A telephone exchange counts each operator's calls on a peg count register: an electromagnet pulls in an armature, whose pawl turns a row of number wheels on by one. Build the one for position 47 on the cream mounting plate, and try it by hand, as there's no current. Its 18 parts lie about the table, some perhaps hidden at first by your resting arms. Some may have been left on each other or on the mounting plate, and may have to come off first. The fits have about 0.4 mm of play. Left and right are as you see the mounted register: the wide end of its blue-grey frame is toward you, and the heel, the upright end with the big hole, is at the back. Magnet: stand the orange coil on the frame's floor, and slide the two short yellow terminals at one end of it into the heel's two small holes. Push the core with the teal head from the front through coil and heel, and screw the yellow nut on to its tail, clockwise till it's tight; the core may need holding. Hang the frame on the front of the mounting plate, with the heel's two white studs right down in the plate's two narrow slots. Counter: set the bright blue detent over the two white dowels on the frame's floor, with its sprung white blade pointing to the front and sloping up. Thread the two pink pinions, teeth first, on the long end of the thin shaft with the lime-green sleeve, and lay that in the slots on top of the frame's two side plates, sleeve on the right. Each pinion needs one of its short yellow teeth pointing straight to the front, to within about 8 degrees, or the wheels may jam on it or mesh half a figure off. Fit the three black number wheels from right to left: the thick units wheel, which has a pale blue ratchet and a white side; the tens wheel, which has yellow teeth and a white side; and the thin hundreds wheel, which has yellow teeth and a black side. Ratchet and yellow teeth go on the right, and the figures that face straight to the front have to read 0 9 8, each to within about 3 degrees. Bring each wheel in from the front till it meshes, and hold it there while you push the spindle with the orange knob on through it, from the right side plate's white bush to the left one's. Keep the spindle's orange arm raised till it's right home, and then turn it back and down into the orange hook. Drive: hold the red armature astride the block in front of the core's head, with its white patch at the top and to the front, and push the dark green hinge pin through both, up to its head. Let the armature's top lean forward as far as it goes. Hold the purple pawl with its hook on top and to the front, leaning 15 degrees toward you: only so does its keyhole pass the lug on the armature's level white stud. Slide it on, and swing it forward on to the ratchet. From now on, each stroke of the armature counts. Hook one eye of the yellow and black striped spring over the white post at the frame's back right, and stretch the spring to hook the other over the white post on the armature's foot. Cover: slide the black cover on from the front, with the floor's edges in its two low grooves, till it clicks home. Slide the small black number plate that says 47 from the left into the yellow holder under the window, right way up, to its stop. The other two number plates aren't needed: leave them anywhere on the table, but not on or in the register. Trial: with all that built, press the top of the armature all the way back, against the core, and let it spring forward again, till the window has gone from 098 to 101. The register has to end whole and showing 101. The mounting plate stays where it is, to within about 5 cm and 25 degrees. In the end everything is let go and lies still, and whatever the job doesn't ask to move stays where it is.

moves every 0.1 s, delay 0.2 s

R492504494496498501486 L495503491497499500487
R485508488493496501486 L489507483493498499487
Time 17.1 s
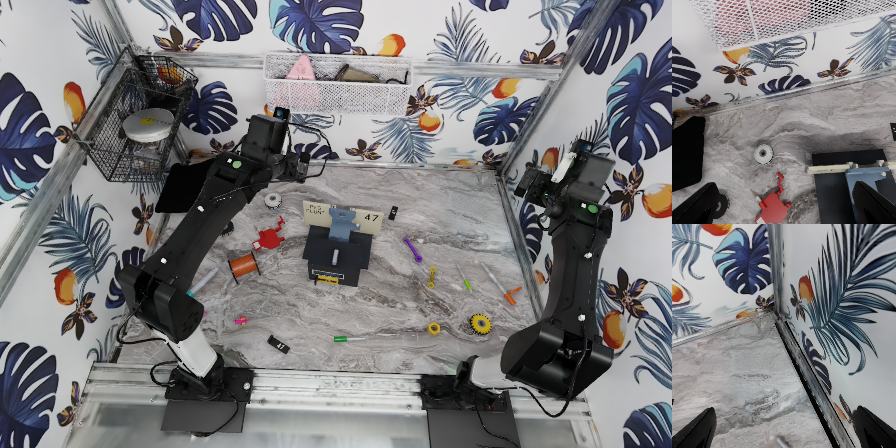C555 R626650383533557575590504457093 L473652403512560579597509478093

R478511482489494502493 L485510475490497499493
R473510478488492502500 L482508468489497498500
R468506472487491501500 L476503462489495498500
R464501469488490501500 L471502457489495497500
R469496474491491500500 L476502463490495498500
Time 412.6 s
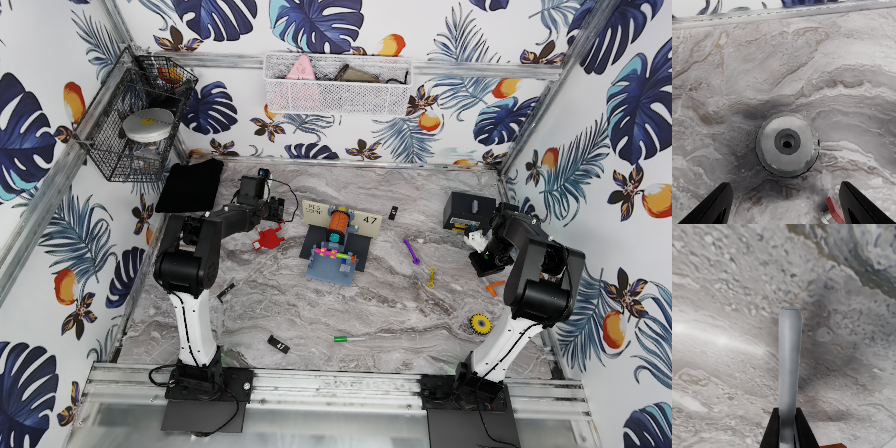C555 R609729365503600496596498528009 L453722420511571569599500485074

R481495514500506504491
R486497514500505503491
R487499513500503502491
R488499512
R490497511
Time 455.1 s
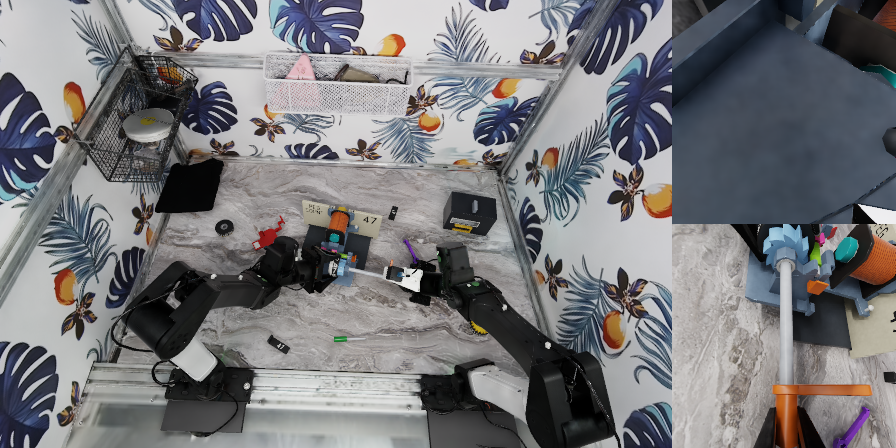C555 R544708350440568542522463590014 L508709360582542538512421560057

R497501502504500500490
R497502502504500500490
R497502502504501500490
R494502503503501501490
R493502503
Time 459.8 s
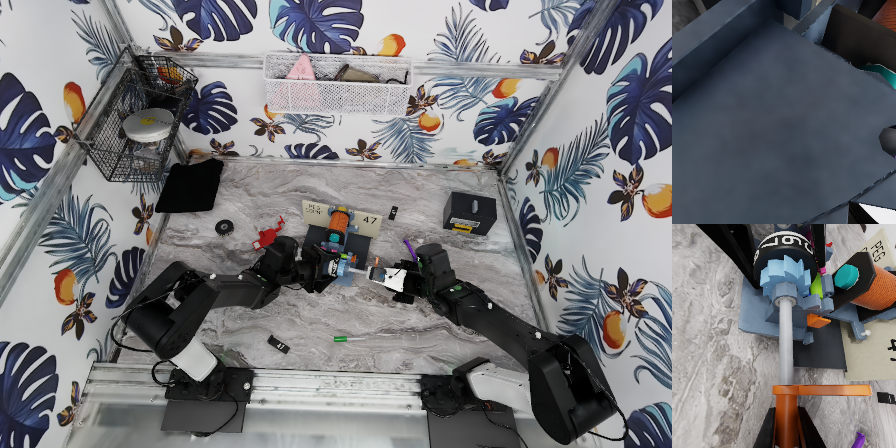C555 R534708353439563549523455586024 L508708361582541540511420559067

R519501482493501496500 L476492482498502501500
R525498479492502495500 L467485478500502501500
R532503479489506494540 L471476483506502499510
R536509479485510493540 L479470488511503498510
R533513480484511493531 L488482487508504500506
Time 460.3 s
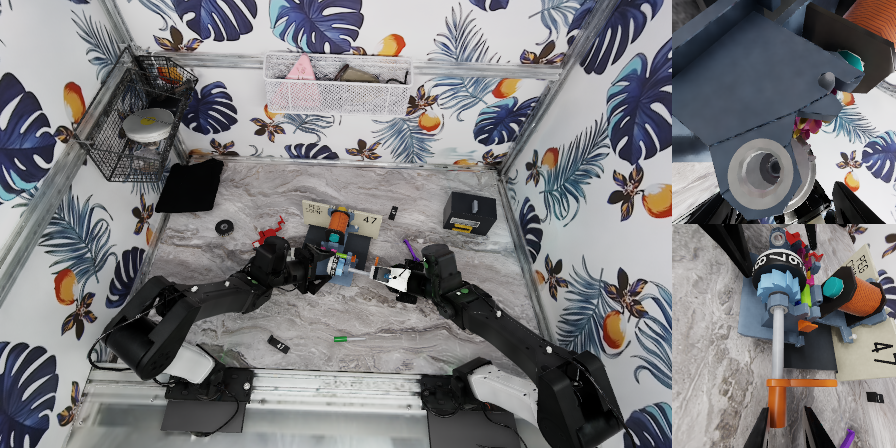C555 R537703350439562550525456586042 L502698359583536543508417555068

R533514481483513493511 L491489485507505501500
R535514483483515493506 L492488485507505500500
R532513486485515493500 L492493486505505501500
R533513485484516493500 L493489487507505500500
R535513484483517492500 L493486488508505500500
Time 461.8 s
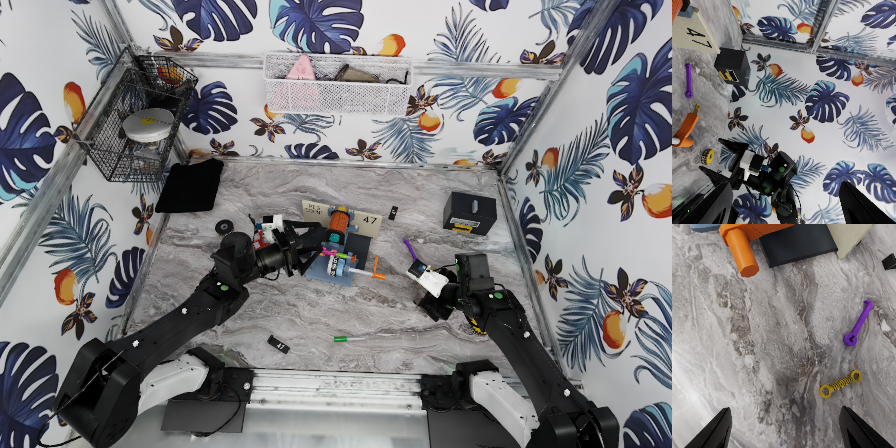C555 R564709342468583545563483576073 L497666356587503549495401515074

R540515471478519492500 L499512496496502503500
R539514471478519493500 L499511497496501503500
R539512471478519493500 L499509498497500502500
R538511470478519494500 L499506499
R537511469478519494500 L499504500
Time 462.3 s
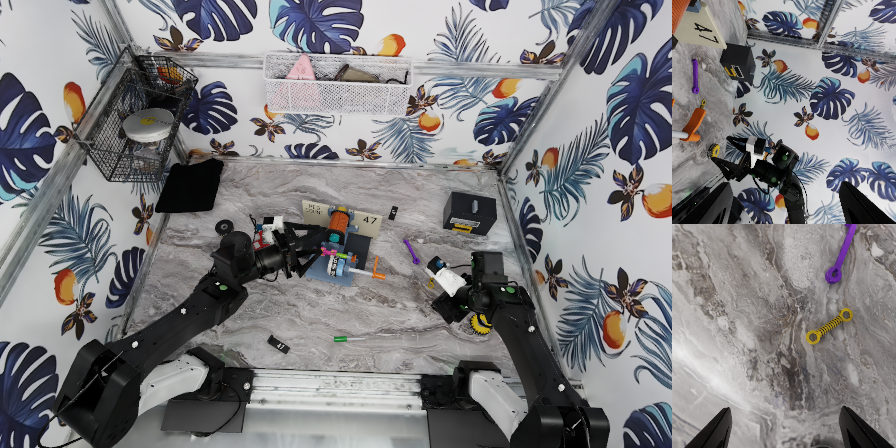C555 R577712339482591537580491560073 L497668355588506546498402517074

R536510468478519494500 L499503500
R536510468477519494500
R535509468478518494500
R525506471481513496500
R522504471482512496500
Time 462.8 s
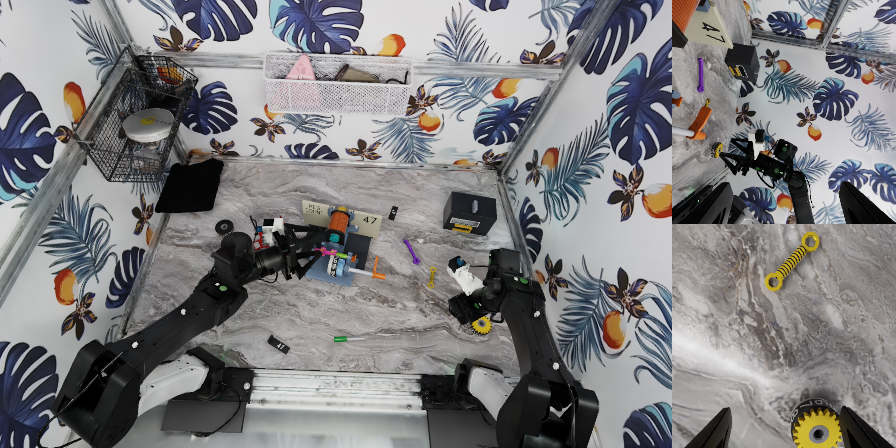C555 R591715335494597524592496540073 L497669354588507546499402518074

R519503471483511497500
R520504471483512497500
R515503472484509498500
R512502473485507499500
R510501474486507500500
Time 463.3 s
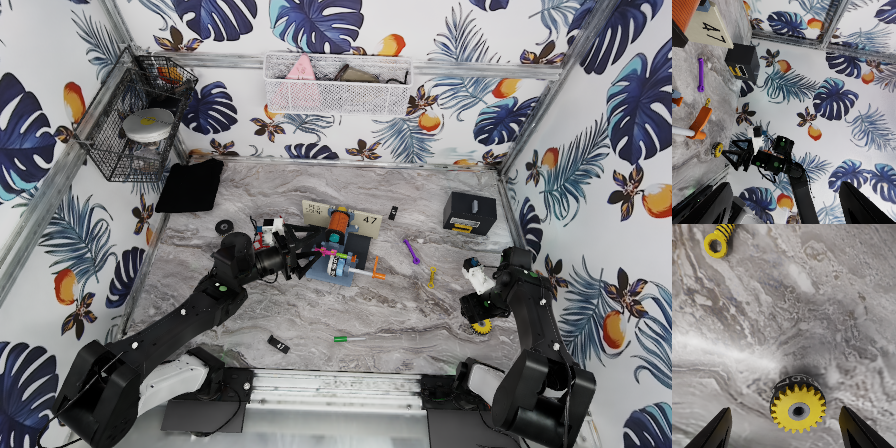C555 R598717333499599516596496527073 L497669354588507546499402518074

R510501474486507500500
R509501474485506500500
R509501474485506500500
R509501474486506500500
R506500474487505500500
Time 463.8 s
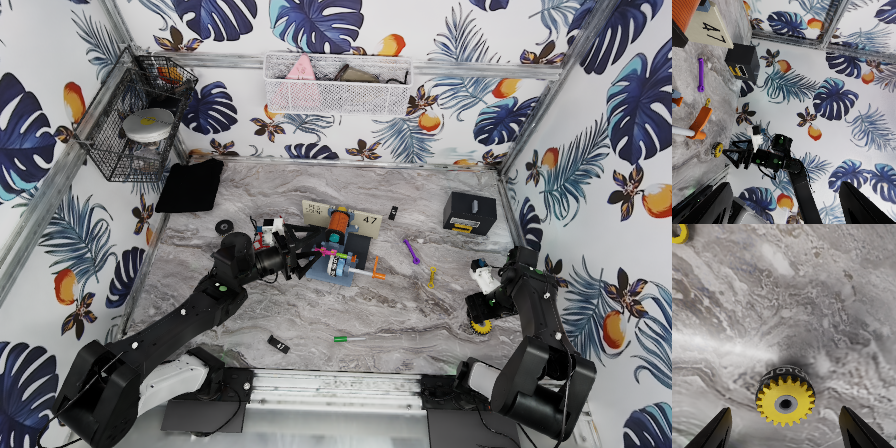C555 R602718332501599511598497520073 L497669354588507546499402518074

R503499475488503501500
R500498476488502501500
R500498476489502501500
R499499475489501501500
R499499475489501501500
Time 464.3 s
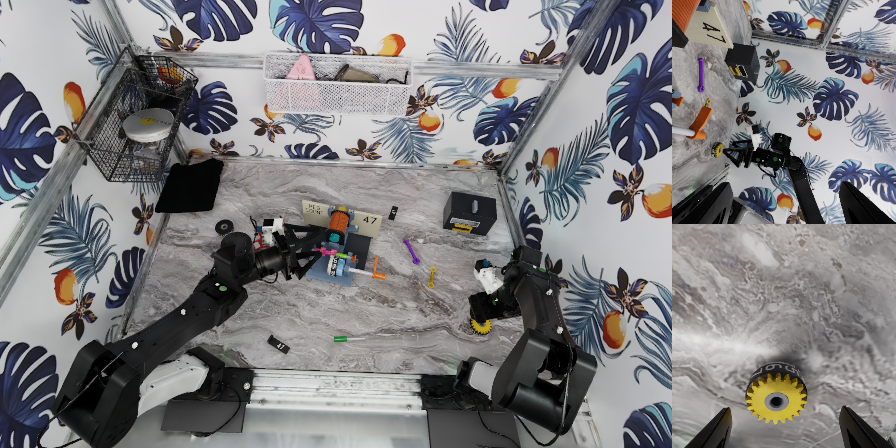C555 R604718331502600509599497517073 L497669354588507546499402518074

R498499477490501502500
R496499481491500502500
R496499485493499502500
R496500489495499502500
R496500493497499502500
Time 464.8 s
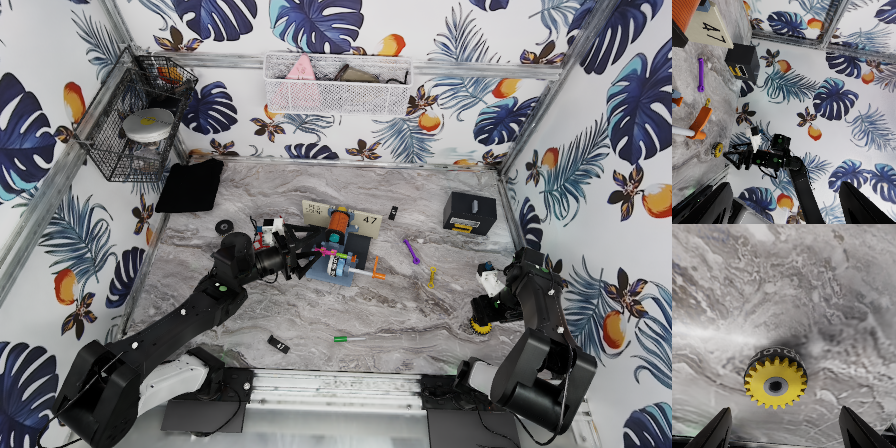C555 R604718327502600502599498515073 L497669354588507546499402518074

R498500497
hold
hold
hold
hold
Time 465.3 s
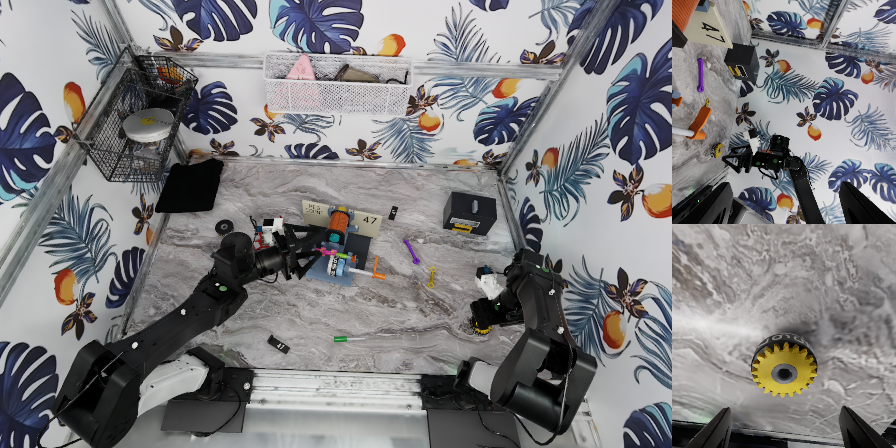C555 R603718325501600499599500516073 L497669354588507546499402518074

hold
R500504504 L501508501496500501494
R500508506502500500500 L501515501492500502494
R500511509 L501522501488499503500
R499513509503500499500 L501529501484499505500
R497519506 L502536501480499506500
R495523503 L503541502477499507500
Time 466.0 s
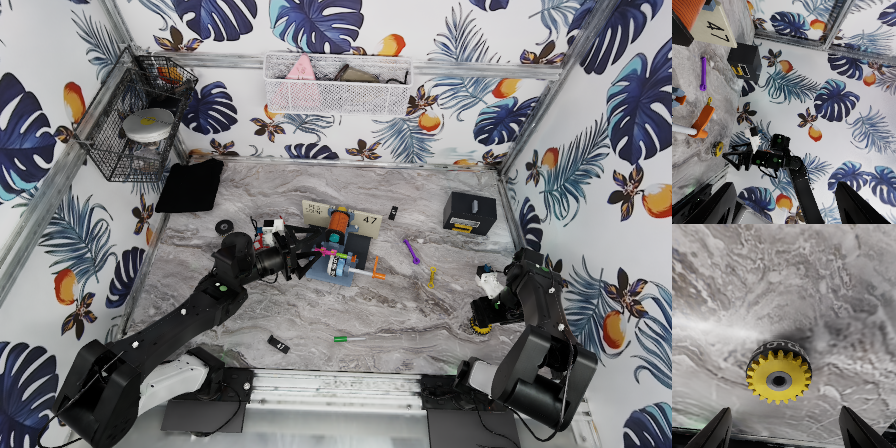C555 R605719327502600501599498516073 L497671355588511546500403523069

R495523501499501501500 L504542502476499507500
R495520501 L504539501476500507500
R496517501 L505535501477500507500
R496516500 L505532502478500506500
R496516499 L505533501477500506500
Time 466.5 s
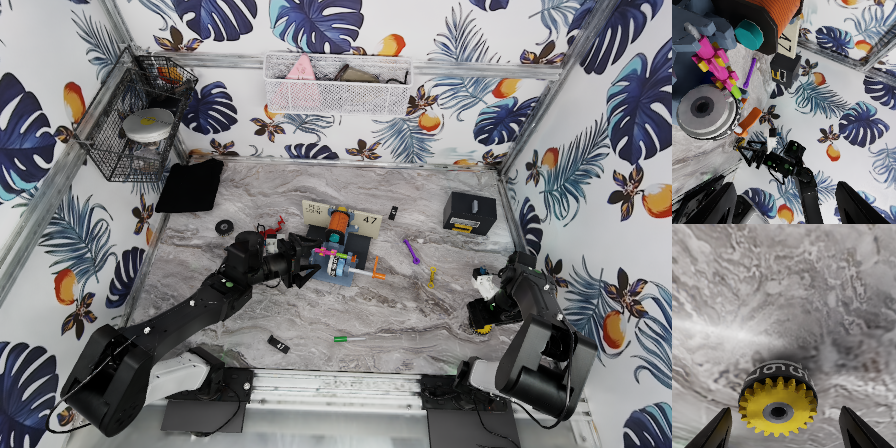C555 R604726328501600501599499516073 L497686356585531543508413548069

R496516498 L504535500477500506500
R495512498499501501500 L507533502478500506500
R495509497 L510532503479500505500
R496507498 L509522502485500503500
R496506498 L512516501490501502500
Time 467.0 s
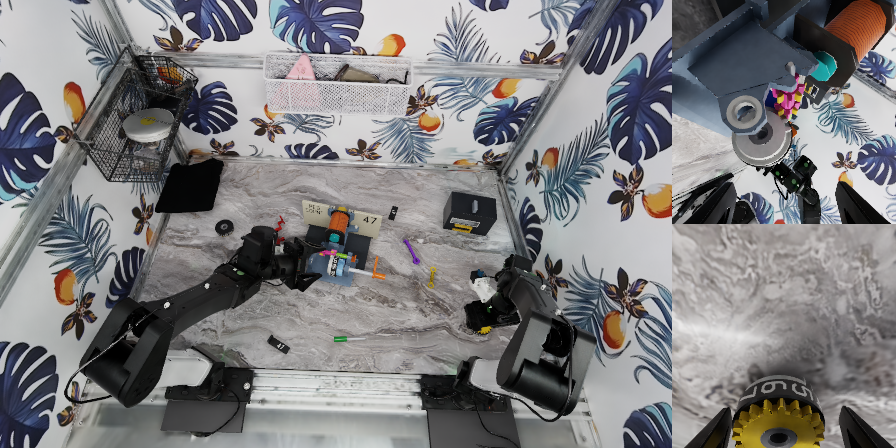C555 R604729328501600500599499516073 L498700358581548535513428568069

R495506497 L515511502494501501500
R495505497 L518510504496501500500
R496505496 L518509505
R497503498 L515505505498501500500
R498502499 L514503505
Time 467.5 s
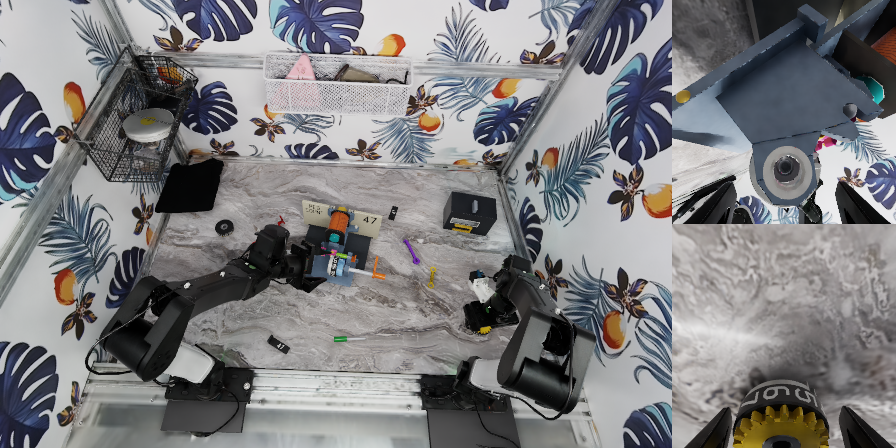C555 R603730328501600500599499516073 L502706358580552531515434574069

L511500505
L511502503
L511504503
L513505503
L511504503
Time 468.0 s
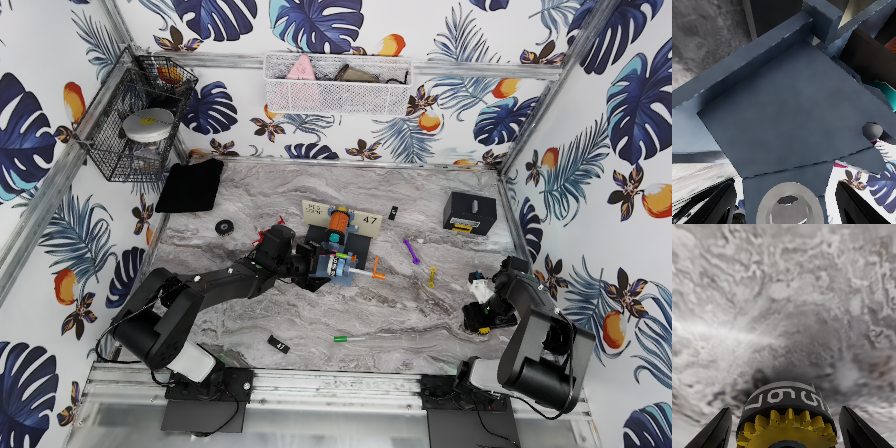C555 R603731327501600500599499515073 L504707360580552530515434574069

L509501502
L507499501
L506500501
L506500500
L506500500
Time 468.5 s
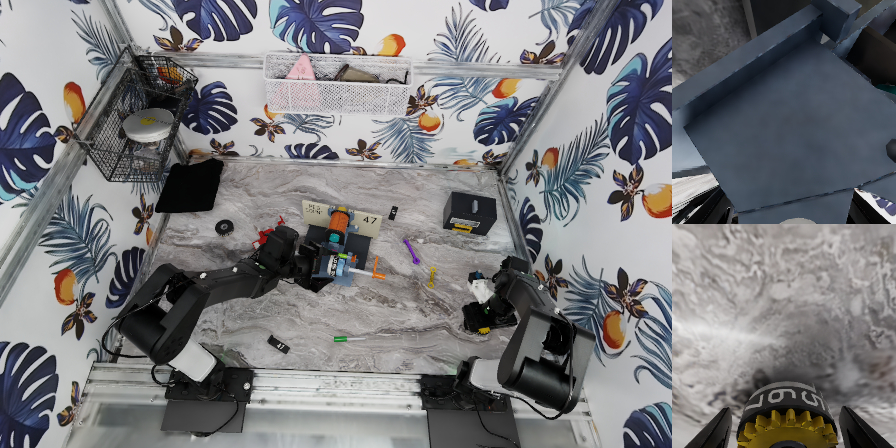C555 R603731327501600500599499515073 L506708360580552530515434574069

L505501500
L502502500
L500503499
L500502499
L500502499
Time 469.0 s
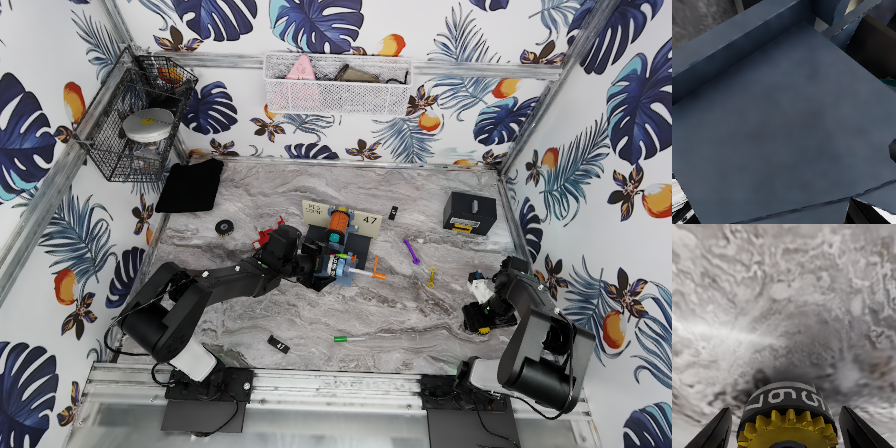C555 R603731327501600500599499515073 L507708360580552530515434574069

hold
hold
hold
hold
hold
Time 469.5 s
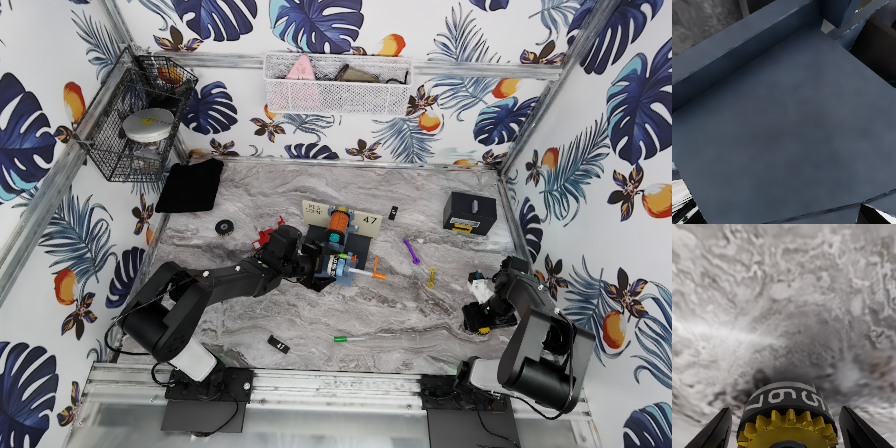C555 R603731327501600500599499515073 L507708360580553529515435574069

R500499500500499500469 L500500500500500500484
R500499500500500500469 L500500500500500500484
R500499500500500500483 L500500500500500500492
R500500500500500500486
R500499500500500500486
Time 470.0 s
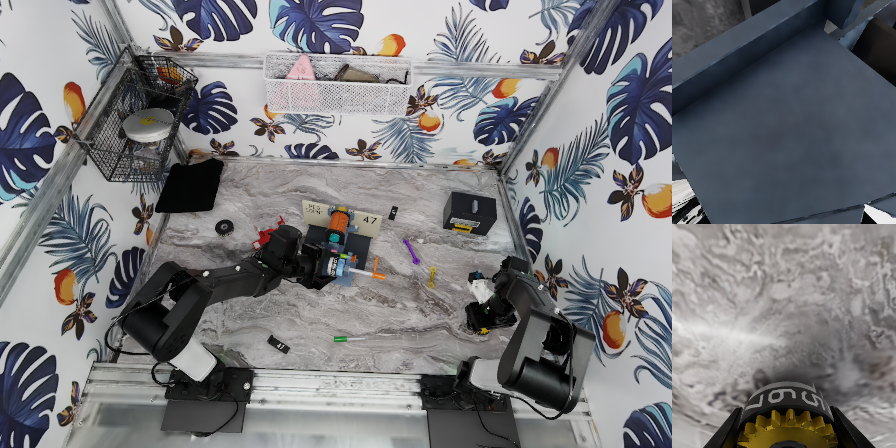C555 R603731327501600500599499515057 L507709360580553529516435574057

R500499500500500500486
L500499500500500500506
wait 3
R498492496499500501490 L500499500502500500500
R496485492497500502490 L500499501503500499500
R493475495498499504490 L500499501504500499500
R491467501501499504490 L500499501505500499500
R484462506505497506490 L500499501506500499500
R477460506507496507490 L500499501507500498500
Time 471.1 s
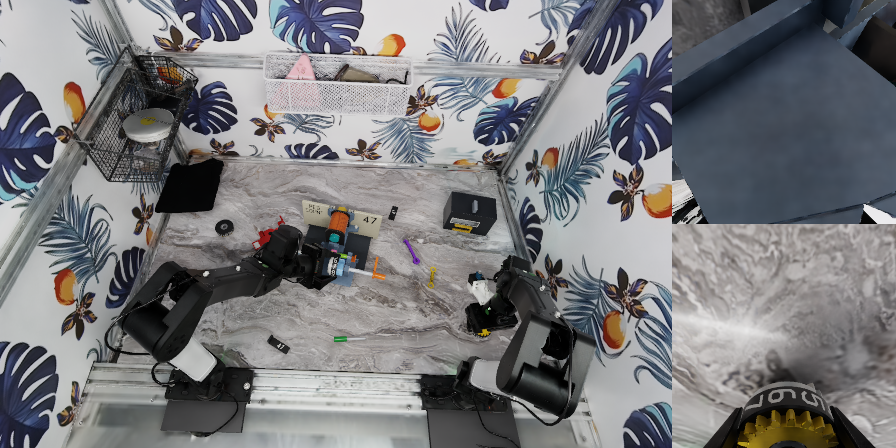C555 R601725326498600498599503515057 L507709360580553530516435574057

R478467505507497507490 L499498501507500498500
R477467506507497508490 L499498501507500499500
R476466508508498508490 L499499501507500499500
R479468509508498507490 L499498501506500499500
R478465511510498507490 L499498501507500499500
